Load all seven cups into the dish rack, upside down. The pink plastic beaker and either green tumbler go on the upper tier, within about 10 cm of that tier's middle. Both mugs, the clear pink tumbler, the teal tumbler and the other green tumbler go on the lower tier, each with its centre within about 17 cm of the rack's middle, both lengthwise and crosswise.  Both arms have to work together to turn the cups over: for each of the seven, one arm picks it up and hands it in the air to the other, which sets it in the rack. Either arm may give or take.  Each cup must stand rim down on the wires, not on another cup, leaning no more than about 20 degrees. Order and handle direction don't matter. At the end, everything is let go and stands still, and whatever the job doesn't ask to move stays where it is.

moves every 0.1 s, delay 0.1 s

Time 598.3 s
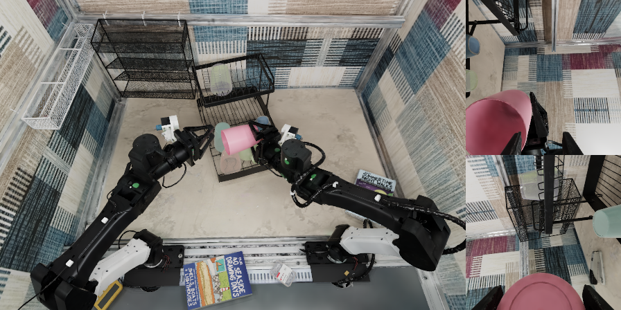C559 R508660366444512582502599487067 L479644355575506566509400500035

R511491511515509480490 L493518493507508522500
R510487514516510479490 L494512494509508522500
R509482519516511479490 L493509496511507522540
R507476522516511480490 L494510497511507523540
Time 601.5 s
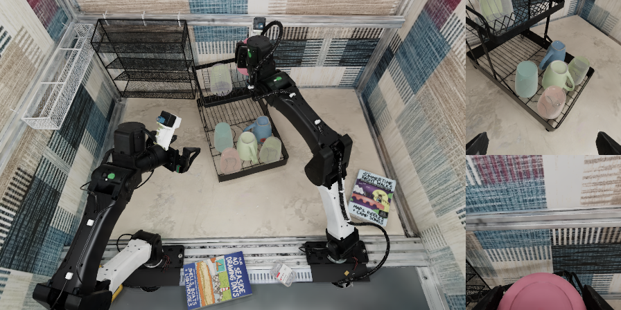C559 R511636436493517598599509505067 L461655353557550566580487441092

R500524509494499494490 L491506499503501508500
R500519508496499496490 L492507499502501507500
R500515507497499497490 L494508499501502506500
R500514506497499497490 L494508499500501505500
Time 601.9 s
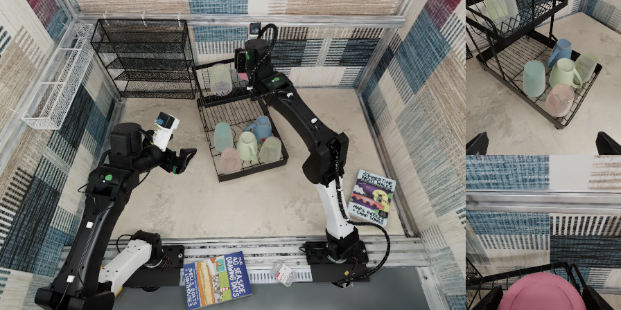C559 R510642438492523597600503507067 L458655353554550567580494440092

R500514507497500497490 L495508499500501505500
R500516507497500497490 L496508498500502504500
R500515507497500497490 L496508498500502504500
R501512505497500498490 L497507498500501503500
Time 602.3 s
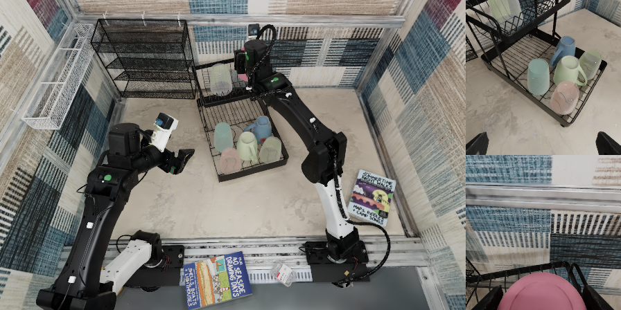C559 R510644439492524597600501508067 L456656353553551568580498440092

R501509504 L500508498499502502500
R502507503 L500508498
R502506502 L500509499
R502506502 L500509499
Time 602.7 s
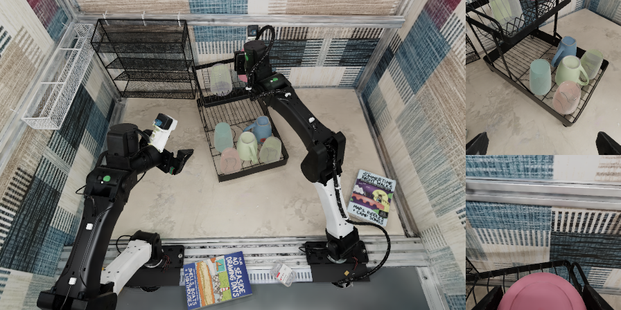C559 R510646440492524597600500509067 L456655353552550569580499440092

R502506502 L501509499
R502505502 L501507499
R501505502 L500504499
R500503501 L500502500
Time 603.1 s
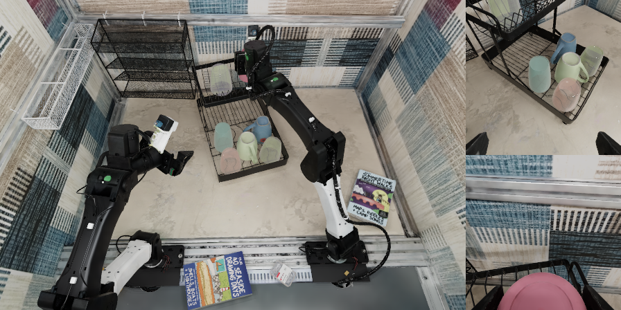C559 R510646440492525596600500508067 L456657352553552568579499439092

hold
hold
hold
hold
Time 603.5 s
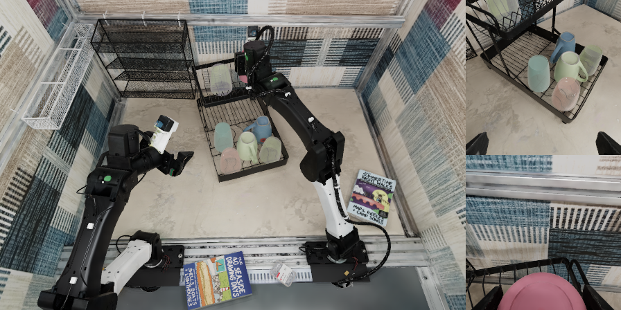C559 R510647440492526596600499508067 L456657352553552567579499439092

R500507501
R499516503
R499521503
R500519501
R501505500504500503490
R502498498504500503490
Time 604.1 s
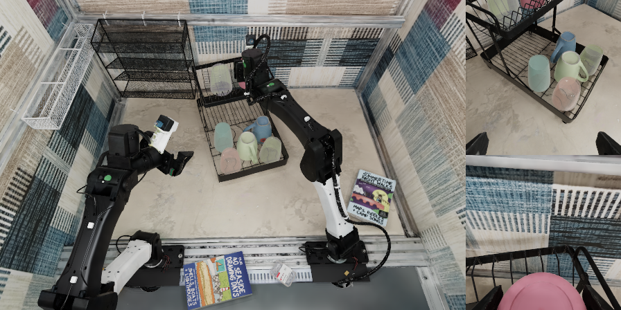C559 R510658442493528596600498508067 L456658352553552567579499439092

R502495496503500502490
R501496496
R501497496
R502497497
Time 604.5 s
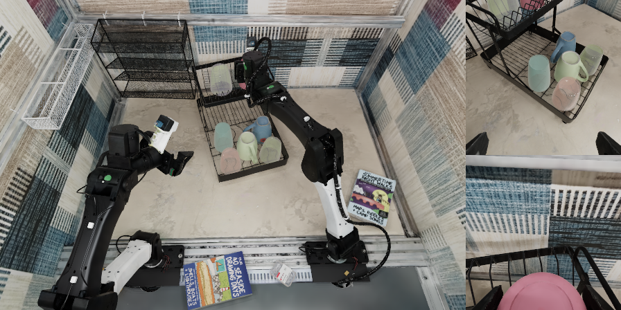C559 R510658442493527596600499508067 L456658352553552567579499439092

R502497497
R502498497
R501497496501500501515
R501498496501500501515
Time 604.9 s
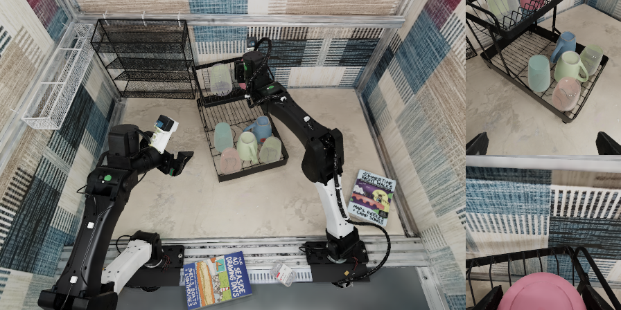C559 R510658442493526596600499507067 L456658352553552567579499439092

R502498497501500501514
R502492497
R502485497503500502500
R502482497503500502500
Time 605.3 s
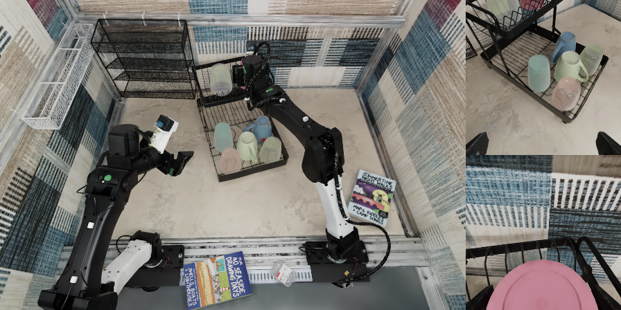C559 R510661442493528596600498507081 L456658352553552567579499439092

R503477488
R503477480500499501500
R505481469496496499500
R505486462492494497500
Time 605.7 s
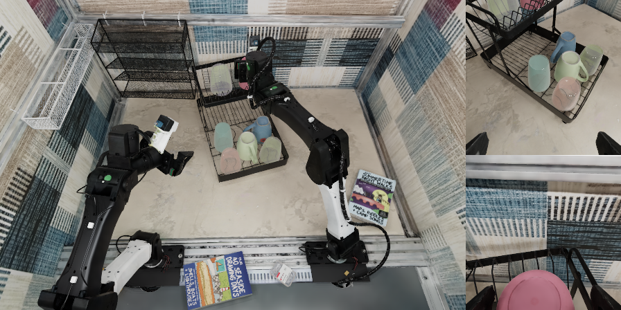C559 R512653439493524597600501507081 L456658352553552567579499439092

R504494458489492496500
R504506457487490495500
R506520456485488494500
R508529456483487493500
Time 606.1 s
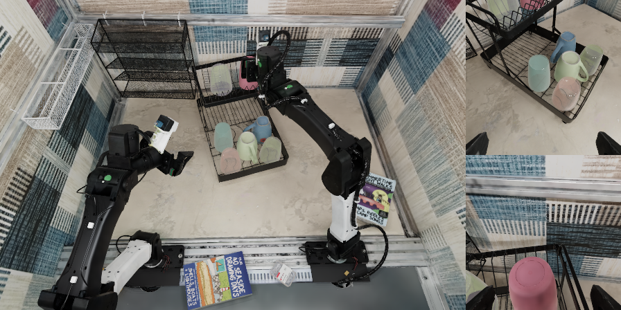C559 R517643424485529595599502515081 L456658352553552567579499439092

R505529470486490494500
R508528472488491494500
R511529470489491494500
R517533464487490494500
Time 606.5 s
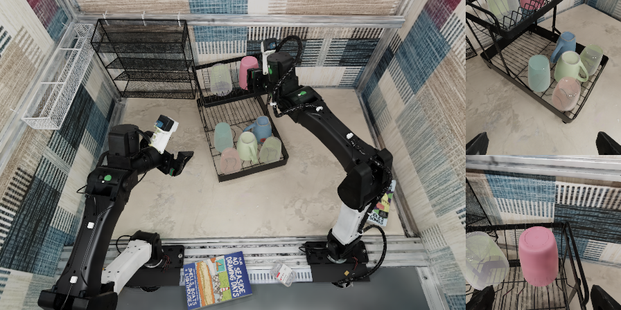C559 R519645414478536590597502523081 L456658352553552567579499439092

R512524472490492495500
R512520472492491495500
R512523469492490495500
R515530463491489494500
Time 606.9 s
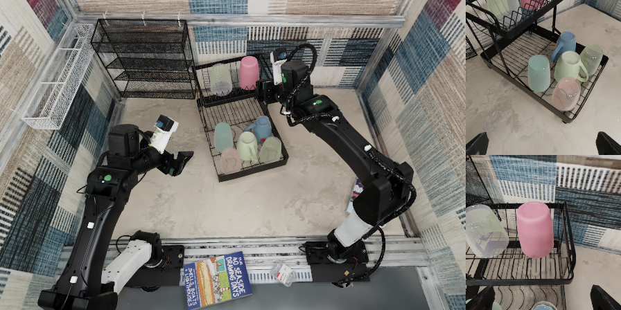C559 R525647404473542587596503529081 L456658352553552567579499439092

R511525472492491494500
R510522472493490495500
R511523470493489495500
R515529463492488494500
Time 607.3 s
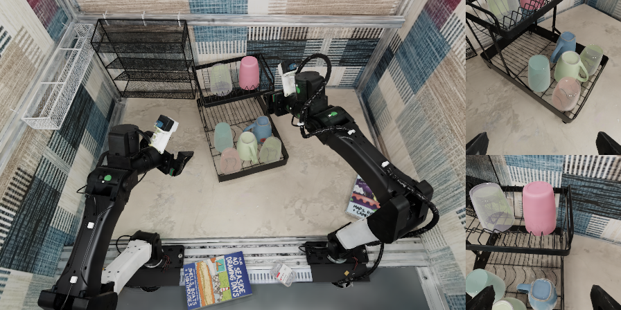C559 R530650394466545583593503536081 L456658352553552567579499439092

R511525471493490494500
R509521470494489495500
R510523468494488495500
R514528462493487494500
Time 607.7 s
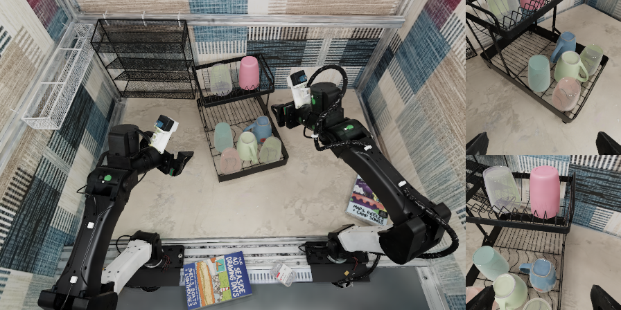C559 R536651383460546579590502544081 L456658352553552567579499439092

R510524470493489494500
R508521469494488495500
R509522467494488495500
R512527462493487494500
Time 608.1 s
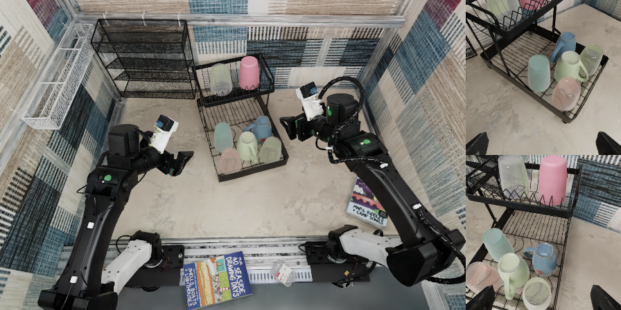C559 R541652373454546576586501551081 L456658352553552567579499439092

R510523468493489494500
R506520472493491495500
R504522476492492496500
R504525478491494496500
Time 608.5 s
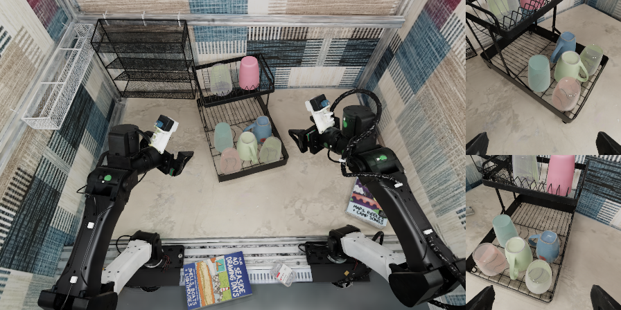C559 R545653362450546573582498557081 L456658352553552567579499439092

R504523481492495496500
R503521484492495496500
R502521487492496496500
R502521490492497496500
